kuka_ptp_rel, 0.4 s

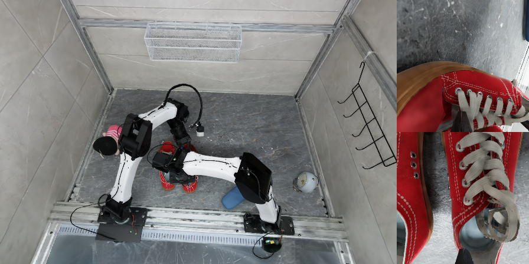R joints 72 114 89 -61 11 66, 153 57 80, 20 0 -98, 9 -100 2, 0. L joints -26 133 106 -83 36 43, 297 53 64, -50 -40 -76, -70 -32 63, 0. Camera -174 -27 938, 56 3 -83, 6 -100 0

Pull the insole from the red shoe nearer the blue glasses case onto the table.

R: PTP_REL {A1 -1.90, A2 -5.48, A3 -6.79, A4 2.24, A5 -0.37, A6 -1.94}
L: PTP_REL {A1 0.01, A2 0.02, A3 -0.89, A4 0.90, A5 0.02, A6 0.00}
L: GRIP(0.6)
